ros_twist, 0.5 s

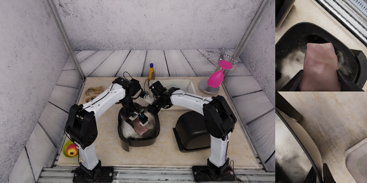R 342 -3 101, 21 40 -89, 82 -57 -5, 9. L 216 77 179, -29 -30 -91, -66 75 -3, 53. Camera -176 53 880, 65 2 -76, 0 -100 -3

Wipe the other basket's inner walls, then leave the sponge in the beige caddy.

right_twist: {linear: {x: 0.000, y: 0.000, z: 0.000}, angular: {x: 0.00, y: 0.00, z: 0.00}}
right_gripper: {position: 0.000}
left_twist: {linear: {x: -0.049, y: -0.004, z: -0.033}, angular: {x: -0.01, y: 0.08, z: 0.06}}
left_gripper: {position: 0.013}
